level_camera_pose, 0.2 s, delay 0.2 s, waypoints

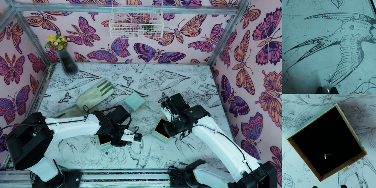R 162 720 294, -9 97 21, 90 -1 44, 26. L -38 802 250, 48 86 -16, -29 -1 -96, 12. Camera 851, 2 83 56, 100 -3 0
R540680324491597521590499544026 L490700313548586484471499404012

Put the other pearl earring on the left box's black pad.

R540680324490597521590500545027 L490700313548586485472499404009
